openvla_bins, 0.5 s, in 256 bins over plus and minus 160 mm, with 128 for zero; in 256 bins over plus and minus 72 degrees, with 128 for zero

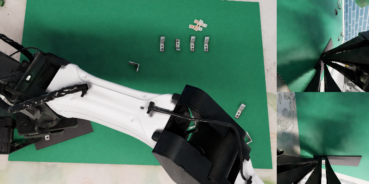R -178 66 844, -19 35 92, 96 -14 25, 7. L -202 86 841, 81 8 58, 59 -10 -80, 6. Camera 854, 7 -32 -94

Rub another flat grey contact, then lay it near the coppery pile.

151 121 131 127 127 128 0 128 128 128 128 128 128 20
